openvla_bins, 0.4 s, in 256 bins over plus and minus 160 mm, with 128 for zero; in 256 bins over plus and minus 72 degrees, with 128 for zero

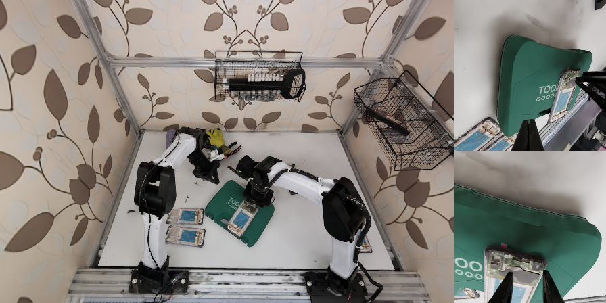R 111 209 882, -5 64 77, 92 32 -20, 29. L -44 121 901, 50 71 49, 75 -8 -65, 0. Camera 899, -1 -63 -77

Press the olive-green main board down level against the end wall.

137 143 118 144 118 158 0 172 155 119 129 135 135 0
